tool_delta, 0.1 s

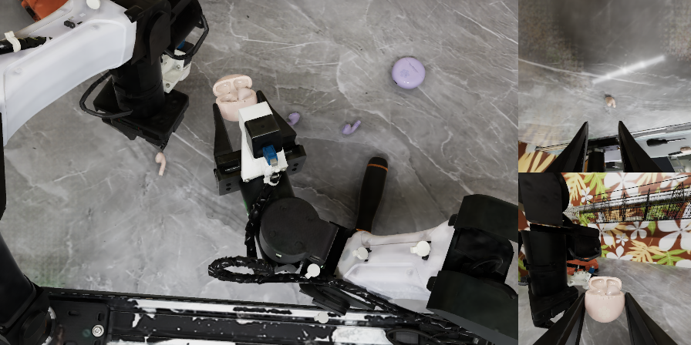R -23 630 267, -31 -1 95, 95 5 31, 49. L -151 740 271, -7 98 -20, 91 -2 -41, 41. Camera 803, 0 96 29, 100 0 0

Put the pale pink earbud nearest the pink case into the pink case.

R497512495498498502457 L505507511500495493501
